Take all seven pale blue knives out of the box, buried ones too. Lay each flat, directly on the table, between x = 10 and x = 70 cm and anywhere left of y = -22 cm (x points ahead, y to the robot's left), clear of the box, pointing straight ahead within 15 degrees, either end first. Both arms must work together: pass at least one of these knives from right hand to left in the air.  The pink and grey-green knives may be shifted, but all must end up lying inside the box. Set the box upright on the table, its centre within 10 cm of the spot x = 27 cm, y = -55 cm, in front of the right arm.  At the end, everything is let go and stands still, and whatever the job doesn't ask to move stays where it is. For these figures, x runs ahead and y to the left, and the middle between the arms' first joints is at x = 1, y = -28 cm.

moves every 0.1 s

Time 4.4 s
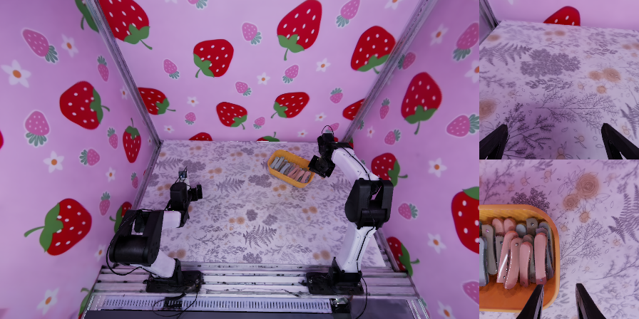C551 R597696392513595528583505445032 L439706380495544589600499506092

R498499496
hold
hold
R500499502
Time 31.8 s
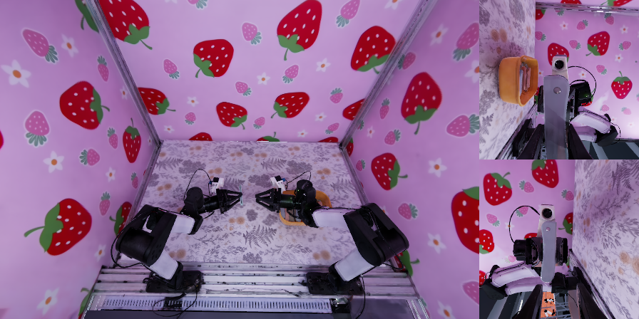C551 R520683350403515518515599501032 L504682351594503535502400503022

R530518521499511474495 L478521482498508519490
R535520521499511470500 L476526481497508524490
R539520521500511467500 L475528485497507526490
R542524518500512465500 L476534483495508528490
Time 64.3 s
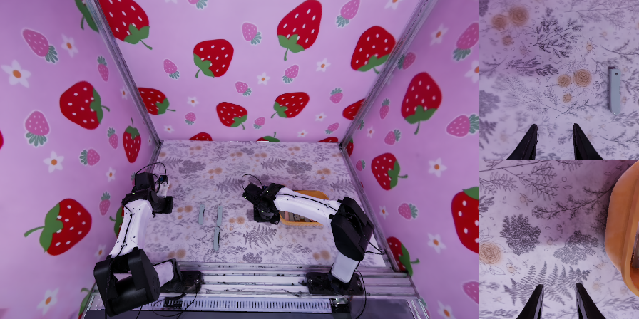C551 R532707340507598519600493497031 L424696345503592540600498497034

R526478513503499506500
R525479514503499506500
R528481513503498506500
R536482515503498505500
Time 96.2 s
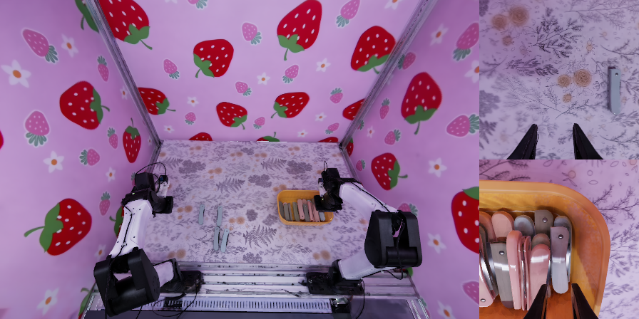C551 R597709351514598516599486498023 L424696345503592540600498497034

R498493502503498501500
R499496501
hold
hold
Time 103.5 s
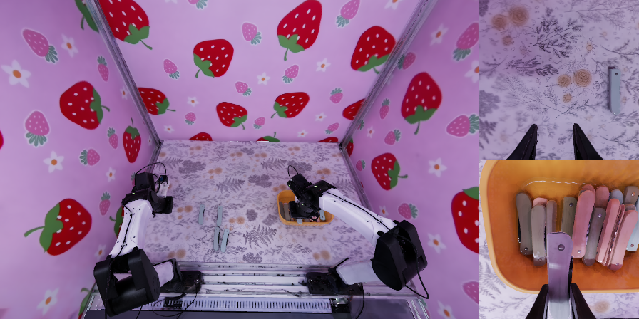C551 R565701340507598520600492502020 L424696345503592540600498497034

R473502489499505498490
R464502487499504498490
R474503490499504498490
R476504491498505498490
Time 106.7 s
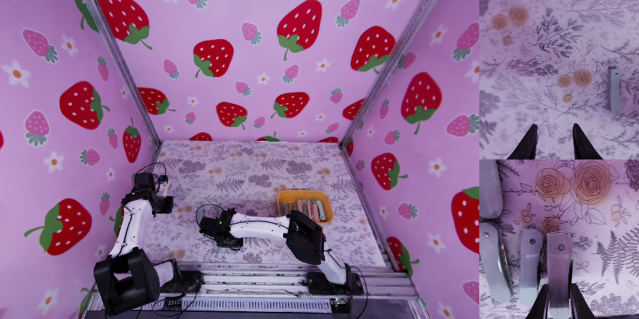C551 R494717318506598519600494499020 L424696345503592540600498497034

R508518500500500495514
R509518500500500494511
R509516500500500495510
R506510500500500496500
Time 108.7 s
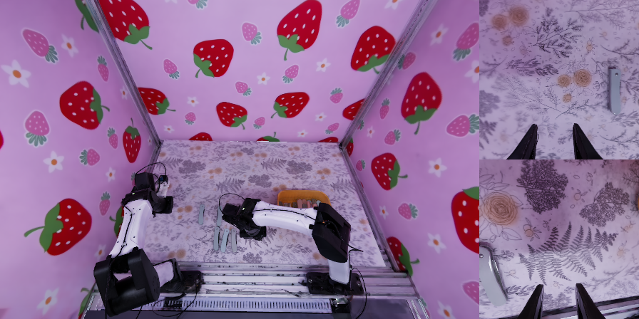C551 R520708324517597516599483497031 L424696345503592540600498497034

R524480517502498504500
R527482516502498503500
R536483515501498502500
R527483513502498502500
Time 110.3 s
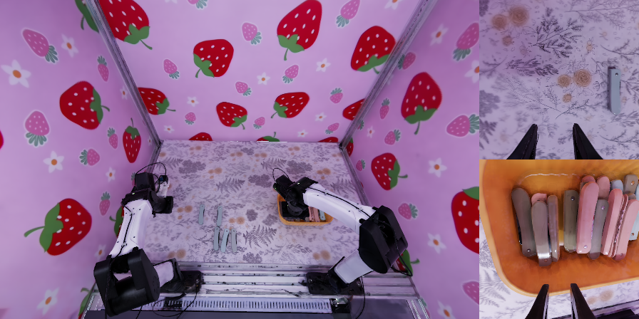C551 R563702341520597514598481495021 L424696345503592540600498497034

R522493514503495503500
R526494515503495503500
R535494518503496503500
R525493513503497504500
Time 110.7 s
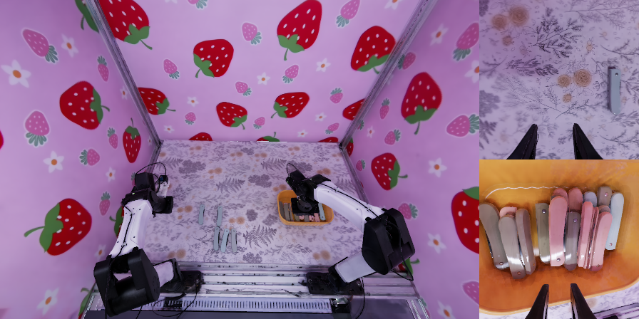C551 R574702344521597514598480495021 L424696345503592540600498497034

R522492514504495504500
R524493515504495504500
R533494517504496504500
R524493514504496504500
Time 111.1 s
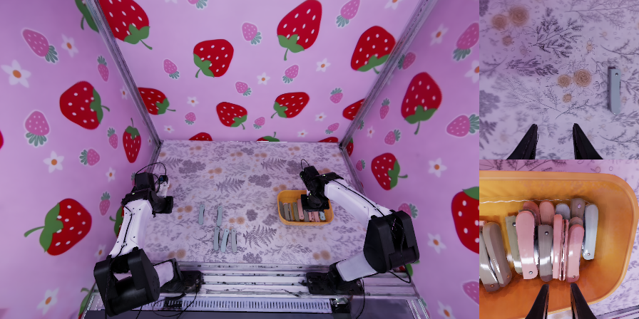C551 R584702348521597513598479494021 L424696345503592540600498497034

R521494515504495504500
R521495515504494504500
R524495517504495504500
R523495517505496503500
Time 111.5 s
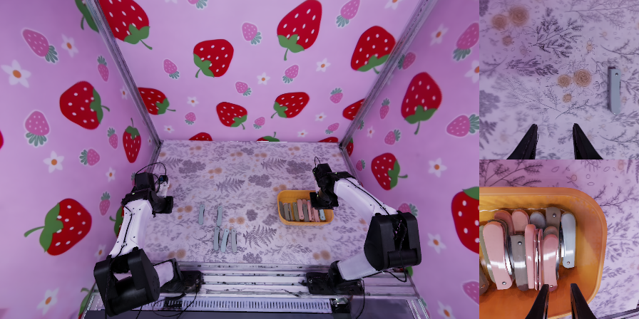C551 R594702350521597513598480495021 L424696345503592540600498497034

R510495514505495503500
R504501513504495503500
R501505512504496504500
R502508511504497504500
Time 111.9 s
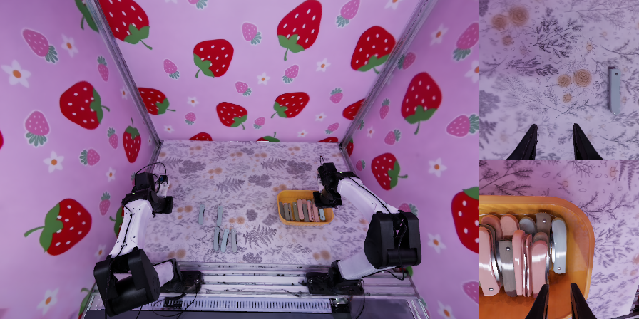C551 R597703352521597514598480498021 L424696345503592540600498497034

R502509509504498504500
R501509508503498503500
R500508508503498503500
R500508508503498503500
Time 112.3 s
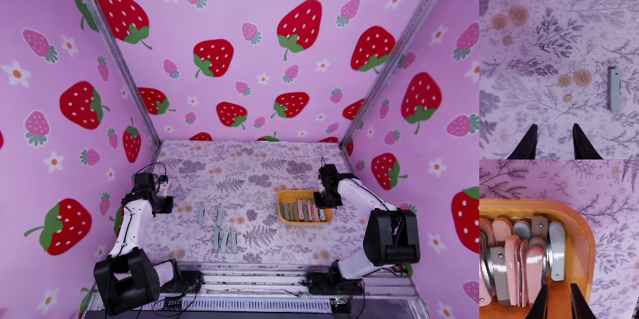C551 R598706353520597515598480498021 L424696345503592540600498497034

R501507507503499503500
R500505507503499503500
R499503506503499504500
R498501506503499504500
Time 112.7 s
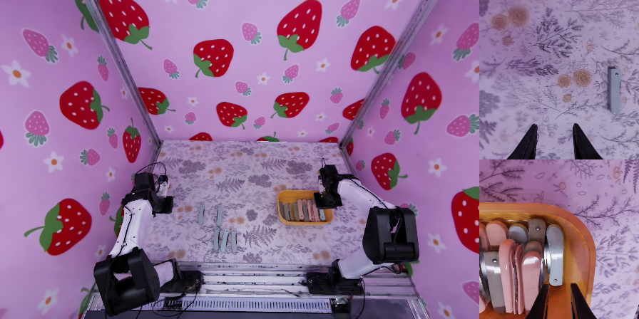C551 R599708354520597515598480498021 L424696345503592540600498497034

R497500505503499504500
R497500504503499503500
R497500504503499503500
R497500503503499503500
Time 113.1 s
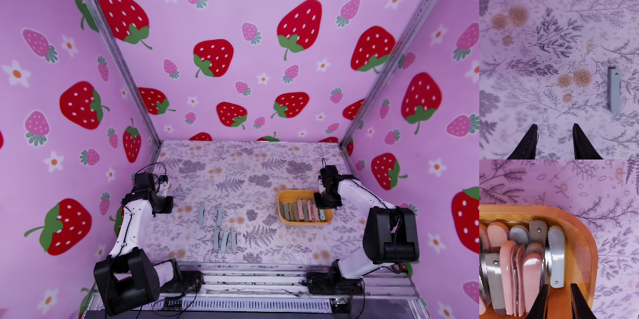C551 R599709354519597516598481498021 L424696345503592540600498497034

R498498503502499502500
R499497502
R499497502
R500497501
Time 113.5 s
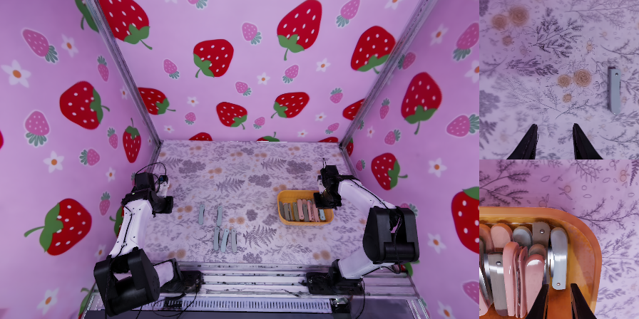C551 R598709354517597516599483499021 L424696345503592540600498497034

R500497501
R500497501
R500497501
R500497501
R500498501
hold
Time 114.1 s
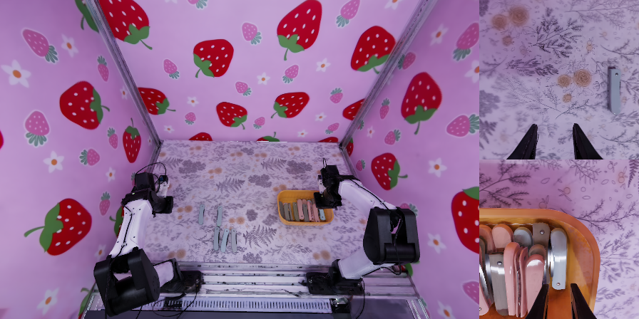C551 R598708354517597517599483499021 L424696345503592540600498497034

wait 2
R504511502
R508523503
R508530502
R505535500
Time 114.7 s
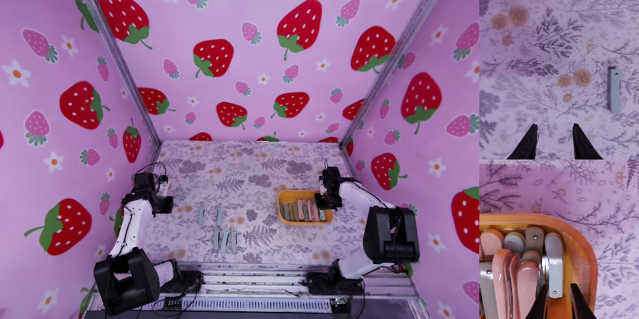C551 R600712355518597519598482498021 L424696345503592540600498497034

R501534500
R500532501
R500524501
R501517500
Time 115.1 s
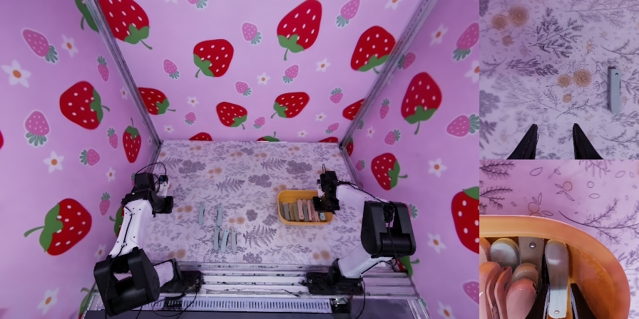C551 R600718355518597519598482498021 L424696345503592540600498497034

R501511500
R500511497
R499510496
R497510495497499500500
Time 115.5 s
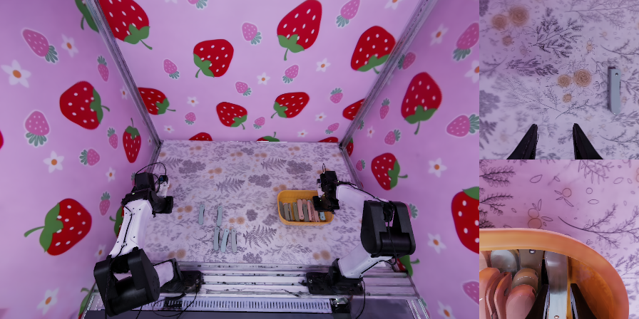C551 R601719356518596520598482498021 L424696345503592540600498497034

R496508495497499500506
R495507495497499500506
R495507495497500500509
R494507495497500500506
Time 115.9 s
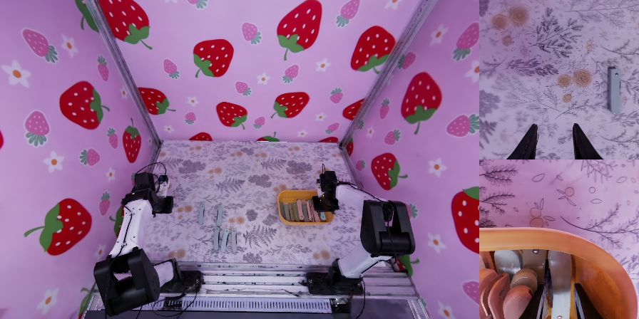C551 R600719356517596520598483499030 L424696345503592540600498497034

R495506495497500500509
R497506495497500500506
R497506495
R499506495
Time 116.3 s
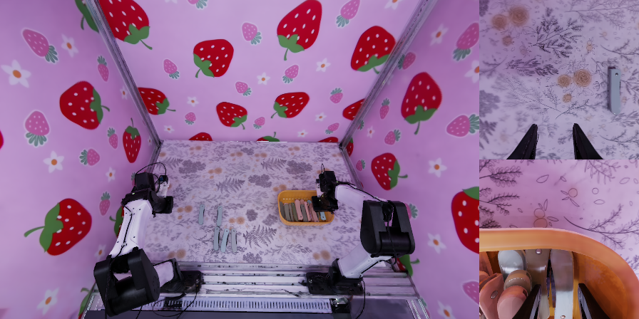C551 R599719356517596520599483498036 L424696345503592540600498497034

R499503495
R499500495
R501500496498500500493
R503501496498500500493
R503501496
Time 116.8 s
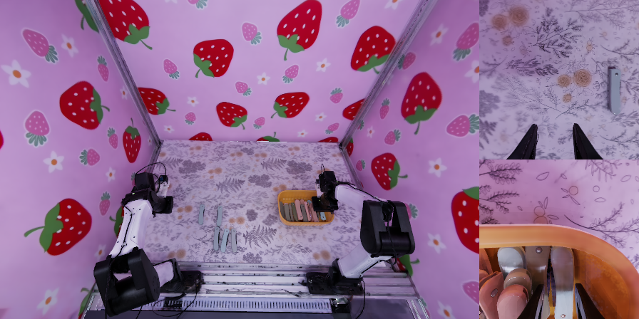C551 R599719356517597519599483499030 L424696345503592540600498497034

R502501498
R501505498
R501509498
R501512498
R501515497
R501515497
R501514497
R501514497
R501514497
R501514497
R501514496
R501514496498500500470
R501514496498500500470
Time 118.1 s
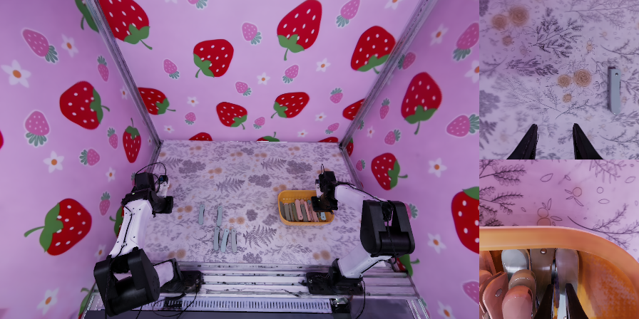C551 R599720356516597520599484499005 L424696345503592540600498497034

R503513496498500498489
R503510495497500498500
R503509495497500499500
R503509495497500499500
R503510495497500499500
R503509495497500499500
R502500495497500499500
R502491495497500499500
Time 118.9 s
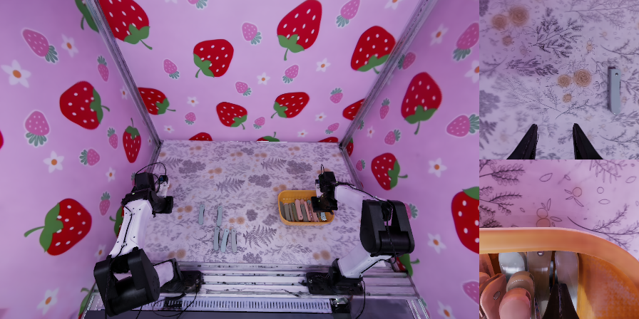C551 R599720356516597520599484499000 L424696345503592540600498497034

R499474495497500499500
R497457496
R495446500
R494440501
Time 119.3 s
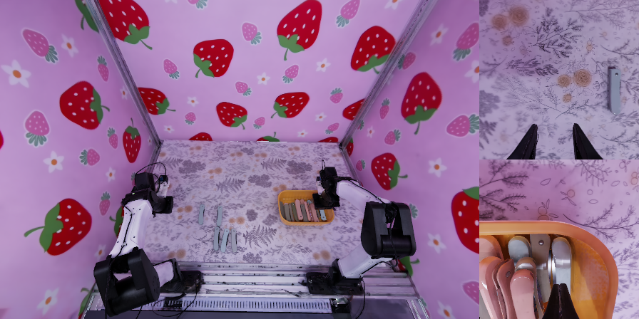C551 R598712357516597518599484500000 L424696345503592540600498497034

R495456497
R497473493
R499486492
R499487496
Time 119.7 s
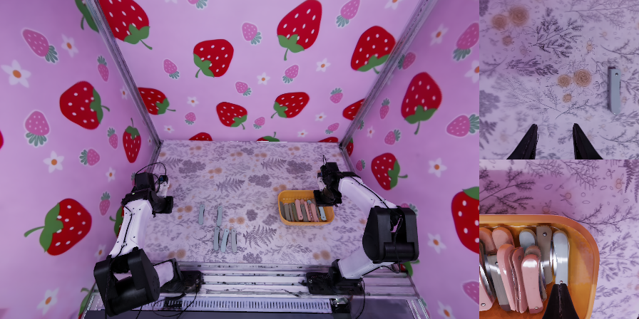C551 R598706356516597516599483500000 L424696345503592540600498497034

R499487500
R499487501
R499487503503500499500
R500489503503500499500
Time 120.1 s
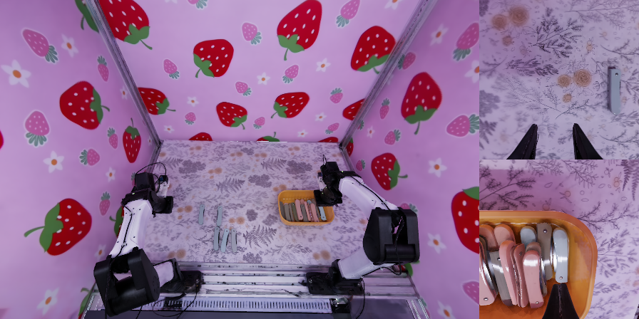C551 R597704355517597517599483500000 L424696345503592540600498497034

R500493503
R500498501
hold
hold
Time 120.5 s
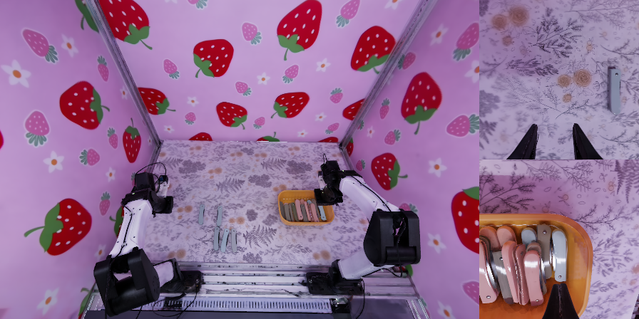C551 R597702356518597518598482499000 L424696345503592540600498497034

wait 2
R504512501501500500519
R507524501501499500519
R510535499500499500514
R511542498499498500500
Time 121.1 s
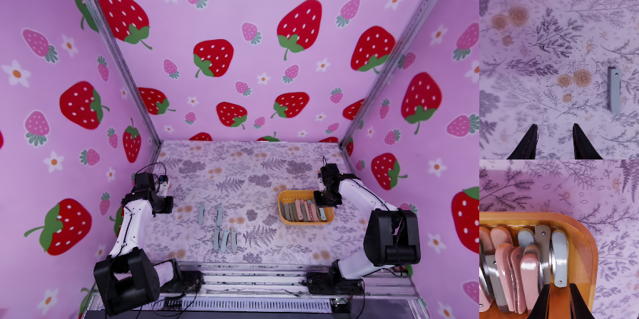C551 R598707355518597518598482500018 L424696345503592540600498497034

R509539500
R505536502
R502531502
R502530501
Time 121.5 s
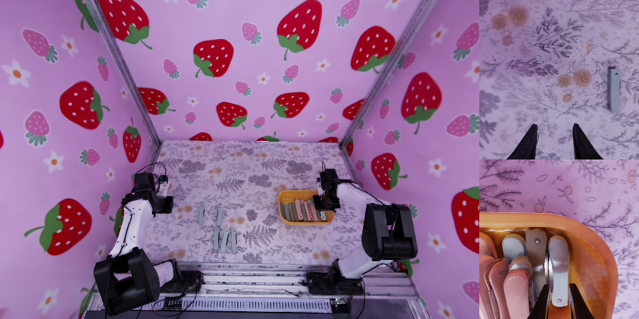C551 R600715355518597519598482500018 L424696345503592540600498497034

R502524499
R502518498
R502513498
R502512496
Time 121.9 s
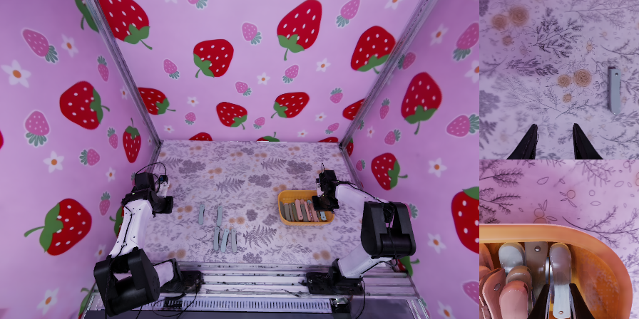C551 R600717357518596520598481500018 L424696345503592540600498497034

R502512495497499501500
R502512494497499501500
R500511494497499502507
R497507495498499501507
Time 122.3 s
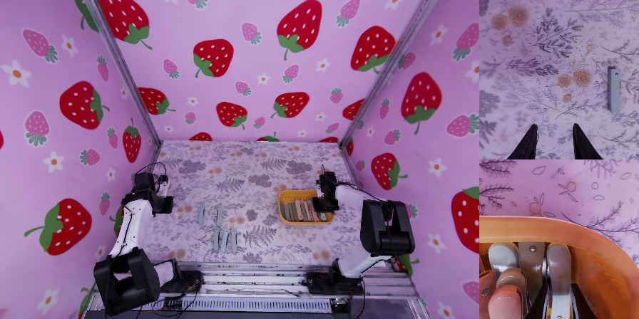C551 R600720355518597519598481501023 L424696345503592540600498497034

R494502498499500501512
R493500499500500501508
R495500499
R496500499
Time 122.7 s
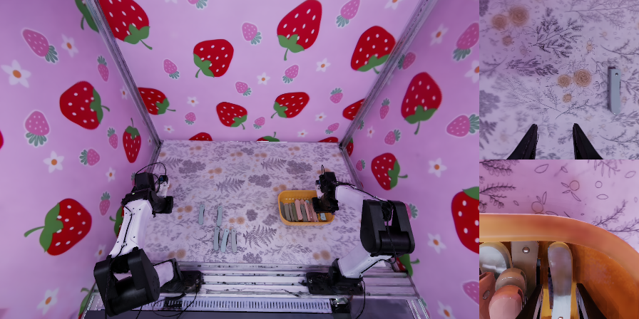C551 R600720355517597519598482501032 L424696345503592540600498497034

R496497499
R496494499
R499494499499500500495
R502494500500500500495
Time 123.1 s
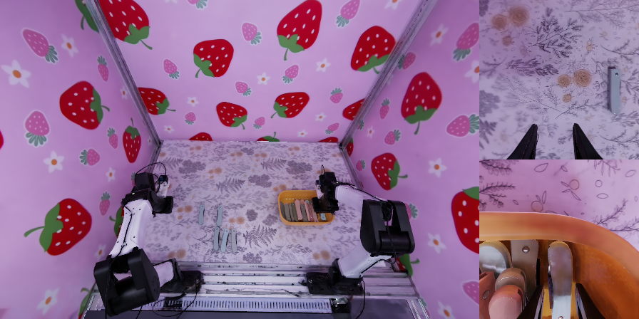C551 R600720355517597518598482501029 L424696345503592540600498497034

R502495501
R502495502
R500498502
R500501502
R500502501
R500505500
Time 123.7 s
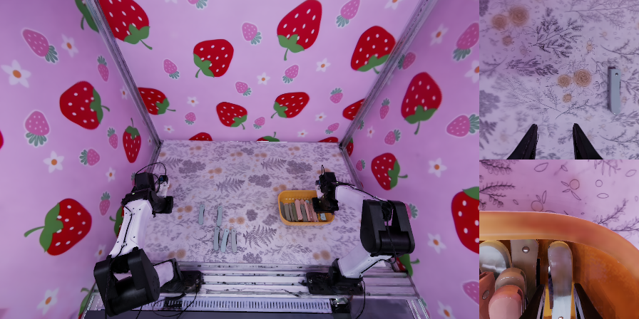C551 R600720355517597518598482501028 L424696345503592540600498497034

R500508500
R500507500
R500504501
R500502500
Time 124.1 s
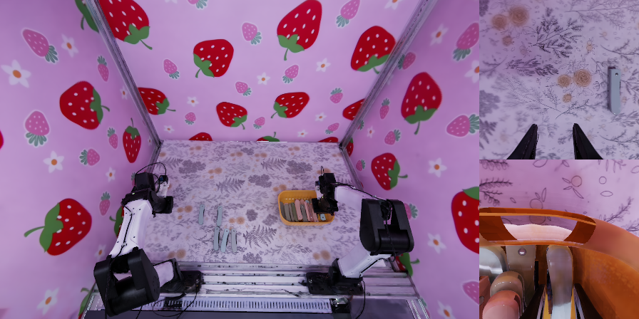C551 R600722355517597518598482501028 L424696345503592540600498497034

R500502500
R500502501
R500502500
R500502500
R500502500
R500502500
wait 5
R500502500500500500472
R500502500500500500472
R500502500500500500477
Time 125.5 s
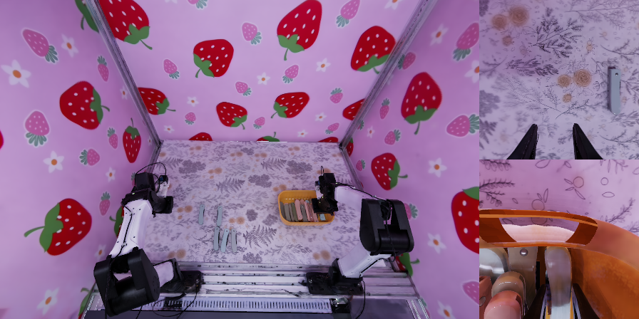C551 R600722355517597518598483501024 L424696345503592540600498497034

R500502500500500500477
R500502500500500500477
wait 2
R500493500
R499484500
R497467500
R495450501
R494439503
R492436502
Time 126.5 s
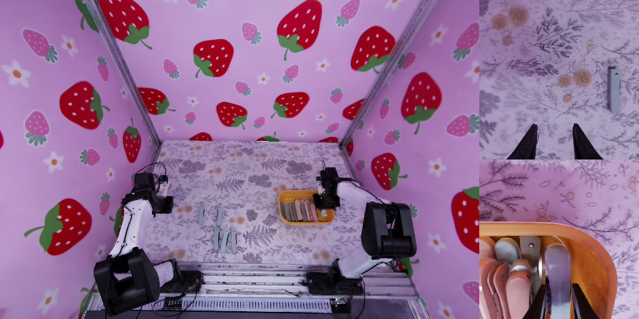C551 R599712357517597519598483502024 L424696345503592540600498497034

R494455496
R497473491
R499485489497502500490
R499486493
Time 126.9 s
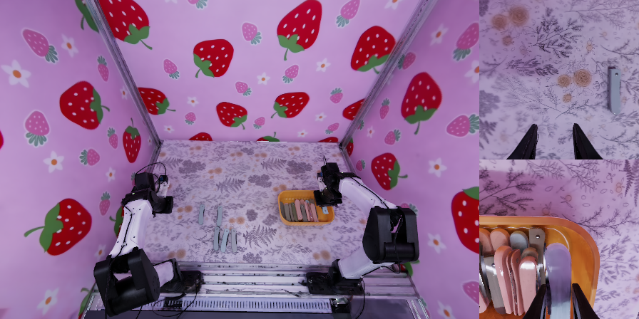C551 R598707356516597517599483502024 L424696345503592540600498497034

R499485498
R499485500
R499485502
R500489501
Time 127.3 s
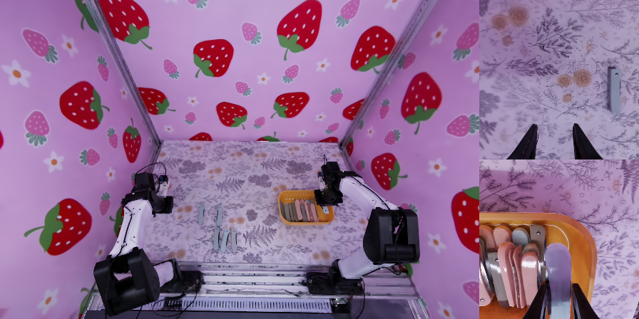C551 R598704356516597517599483501024 L424696345503592540600498497034

R500493501
R500498500
hold
hold
